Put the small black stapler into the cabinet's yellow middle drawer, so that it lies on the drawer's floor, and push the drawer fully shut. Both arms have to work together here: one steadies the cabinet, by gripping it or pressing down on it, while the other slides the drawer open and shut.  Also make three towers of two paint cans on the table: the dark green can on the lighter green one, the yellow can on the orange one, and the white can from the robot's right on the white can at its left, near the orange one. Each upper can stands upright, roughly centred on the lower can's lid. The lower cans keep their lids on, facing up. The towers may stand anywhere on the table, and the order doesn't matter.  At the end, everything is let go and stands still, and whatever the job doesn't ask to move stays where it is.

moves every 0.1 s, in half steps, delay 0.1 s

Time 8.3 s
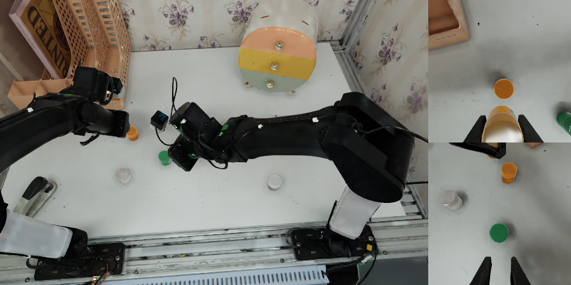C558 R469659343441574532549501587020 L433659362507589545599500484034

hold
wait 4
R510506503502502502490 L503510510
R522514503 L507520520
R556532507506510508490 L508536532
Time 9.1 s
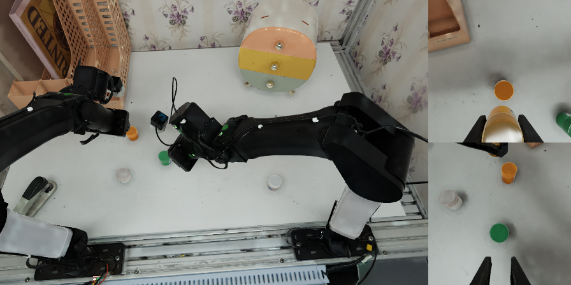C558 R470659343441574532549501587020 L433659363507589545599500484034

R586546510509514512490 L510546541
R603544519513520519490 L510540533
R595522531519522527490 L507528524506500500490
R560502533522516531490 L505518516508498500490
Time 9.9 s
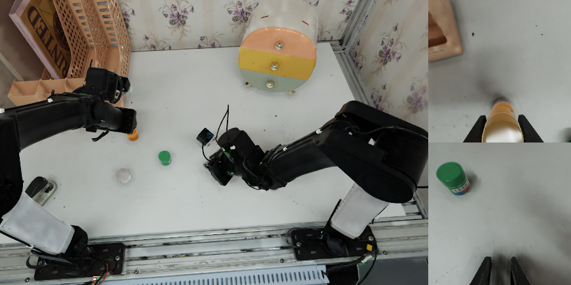C558 R493676344442569543560500580020 L435666370508588547599500483034

R500512506506502508490 L497520490
R504506504506502506514 L497520488
R506500504504502506500 L497522488
R508500500502502504496 L497518490
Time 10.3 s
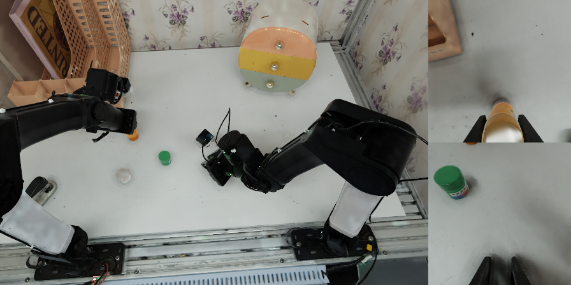C558 R491678345439565545560500580021 L435666370508588547599500483034

R508500500502502502487 L498512494
R510502501502502502489 L498504498
R510502501502500502491
R508502500502500502491
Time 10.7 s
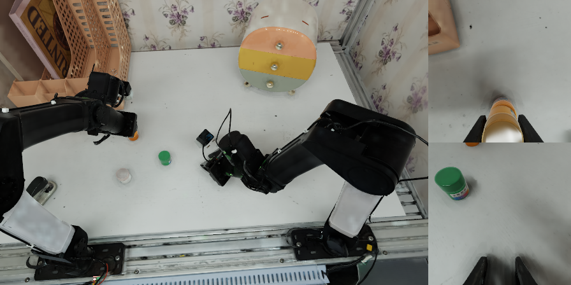C558 R492678345439564546560500580029 L435669369507589545599501484034

R506500502500500500491
R502500500500500500506
hold
hold
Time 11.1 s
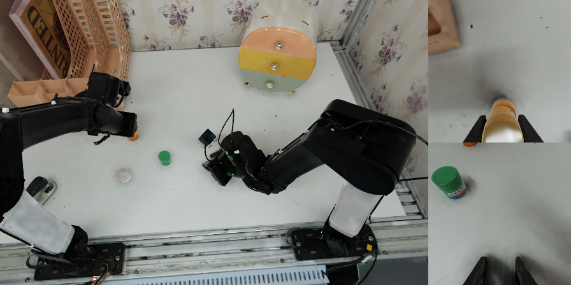C558 R492678346439564547561501579029 L435669369507589545599501484034

hold
hold
R500500498500500500514 L500498500500502500522
L500498500500502500522
R500502498500500500506 L500498500500502500519
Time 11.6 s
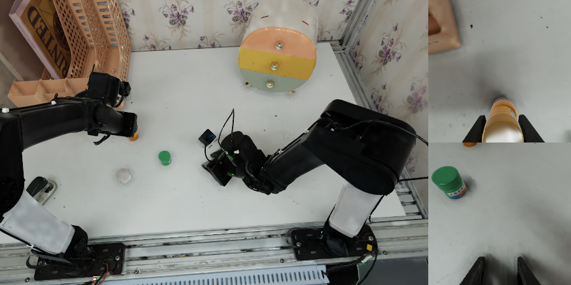C558 R492678346439564547561500579034 L435669369507589545599501484035

hold
R500500498500500500513
R500498498500500500514
R500480498500498500508 L500486498
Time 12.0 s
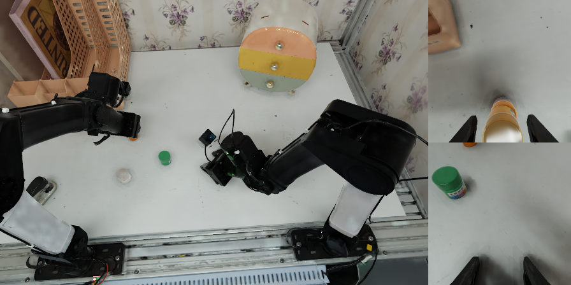C558 R492678345439564547561500579050 L435669369507589545599501484054

R500462498 L500476496
R508440490493500490500 L500444494
R517422487487500483500 L500412494
R531426476476500467506 L500392498
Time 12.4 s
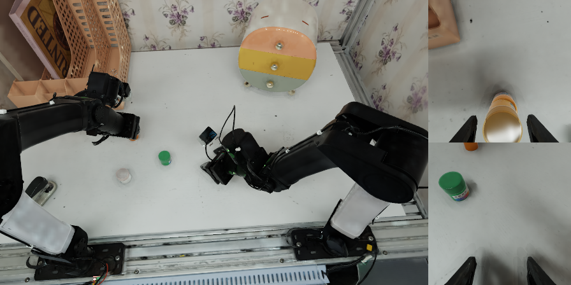C558 R493674345439564546561500579054 L434669367506590543599501484054

R552448461464500452506 L500396494
R567482449457500444506 L499430486
R575502444457500442500 L497456482
R569512447462498452500 L497476486494500500500
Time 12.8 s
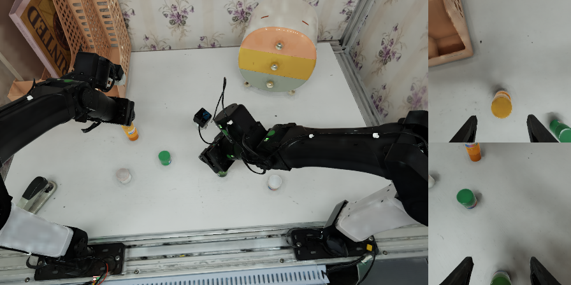C558 R495659344449576539561501579062 L435653368507588547599501484054

R558506457472498463500 L498480492
R540502470483498475500 L500480500
R527496481491500486500 L502478504
R515492489494500492500 L504476506
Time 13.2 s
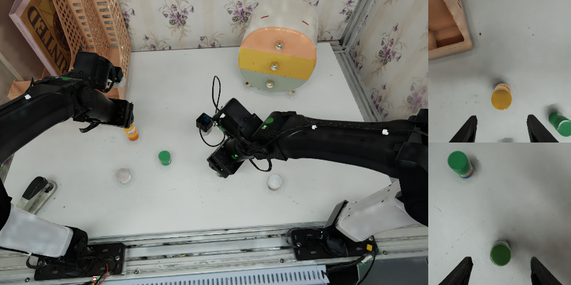C558 R501660339462588529561501579062 L434653366506590544599501484054

R508488494 L504476506
R504484498 L504478506
R502484500 L502486504
R500484500 L502494500
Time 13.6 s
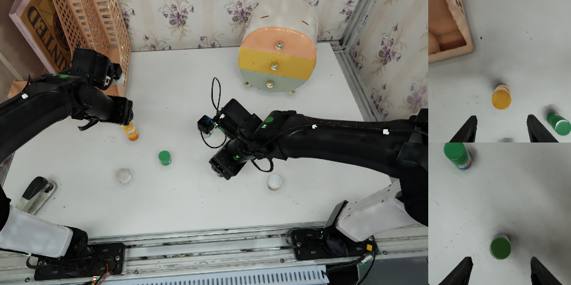C558 R503661337465590526561501579062 L434650366507589545599501484054

R502490500
R502494500
R500496500
hold
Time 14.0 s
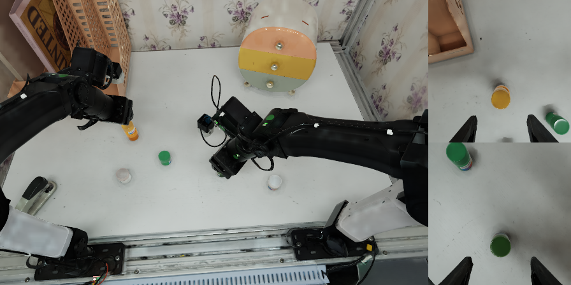C558 R503660337465590526561501579062 L435650366507589545599500484054

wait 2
R498510502 L501500512
R498524502 L503498524
R498554500 L507494558500502500500
R500588498 L512498587
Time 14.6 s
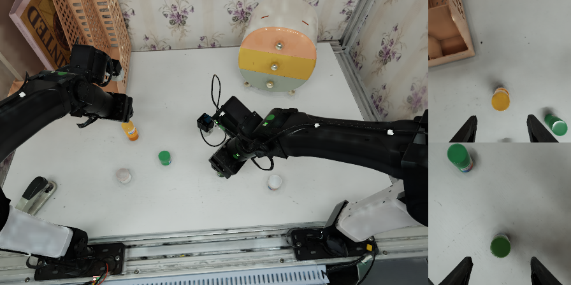C558 R502660338464589527561500579062 L435648369508588547599500484054

R502602496 L513504607494504502492
R498596498 L512506611494504502492
R492566504 L507510592492504502494
R490548505504500504500 L504512574492504502500
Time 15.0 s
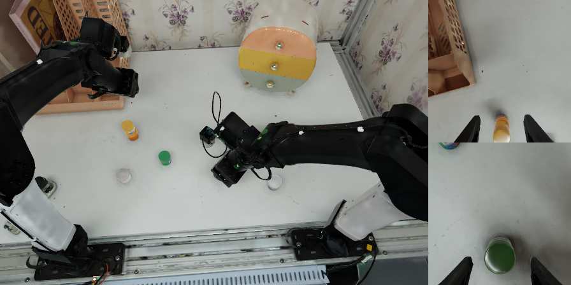C558 R504672337466591525561500579062 L438644387509587549598500482047

R492534502 L500520546490502501500
R498528498 L498524532490502503500
R502524494 L497528512490502501500
R506526492 L496530504490500501500
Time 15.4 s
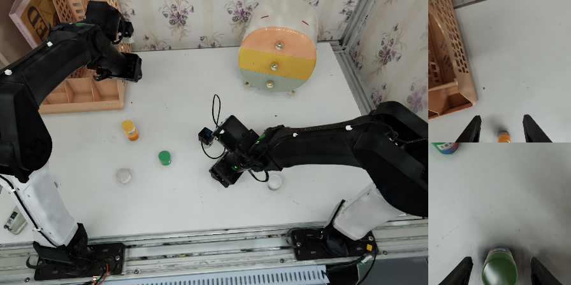C558 R502674338464589528561500579062 L440642396509587549598500480046

R508526490 L494530498490500501500
R508528490 L494530500492500502500
R508524490 L494528502492500502500
R504514496 L494530502492498502500
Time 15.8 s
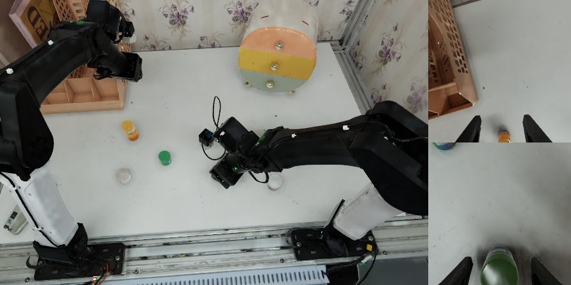C558 R503676338464589527561500579062 L440643396509588547598501480046

R502504498 L496526502494498502500
L498514500
hold
hold
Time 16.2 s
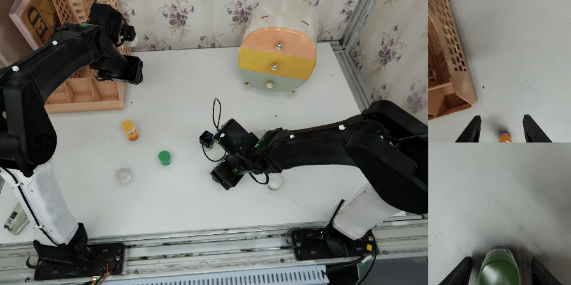C558 R503677337465590527561500579062 L439646397509589545598500480046

hold
R500500500500500500460
R500500500500500500460
R500500500500500500460
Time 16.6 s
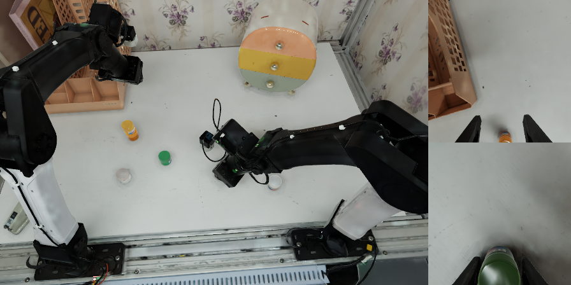C558 R503677337465590527561500579039 L439646397509589545598500480046

R500500500500500500467
R500500500500500500467
R500500500500500500467
R498486500
R496472500500498500490
R486432501500494500490
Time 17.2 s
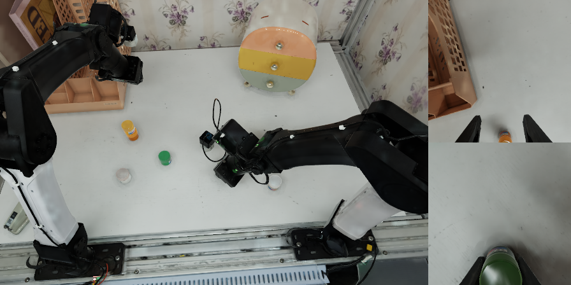C558 R503677337465590527561500579034 L439646397509589545598500480046

R476392505500490502490
R427382514502486504490
R393396519502484504490
R373446514496482498481
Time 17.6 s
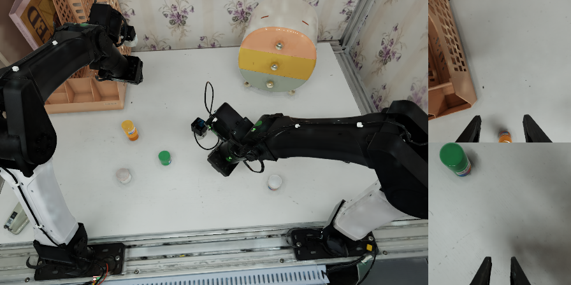C558 R495663341462588528559500581020 L439646397509589545598500480046

R375492512492484492481
R397512509493488490481
R413506510494490494490
R439494509498494496490
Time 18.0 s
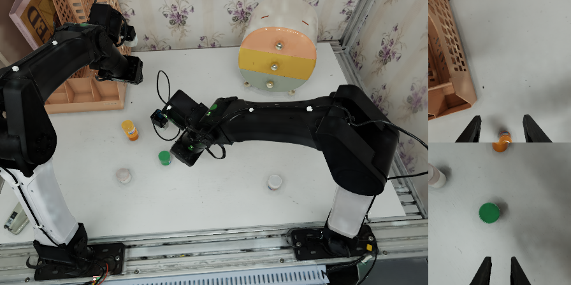C558 R474661343461589523551500586020 L439646397509589545598500480046

R456488508
R480492503
R492496500
hold
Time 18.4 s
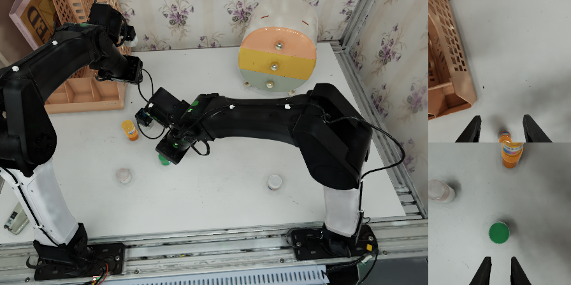C558 R467660344461589522549500587020 L439646397509589545598500480046

R498496502
R496494502
R496494504
R498496502
